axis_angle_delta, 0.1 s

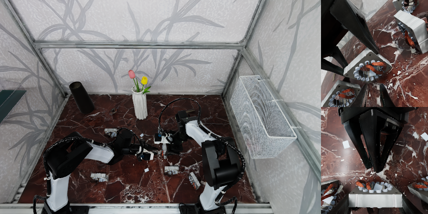R 286 -146 75, -6 54 -84, 100 9 -1, 67. L 279 -90 55, 8 -93 -35, -76 17 -62, 19. Camera -102 -110 867, 64 -1 -76, 0 -100 1

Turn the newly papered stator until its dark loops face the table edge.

right position: 0.0 0.0 0.0; gripper: 5.7
left position: -0.1 0.1 -0.1; rotation: -0.45 -0.07 -0.89 0.1; gripper: 2.0
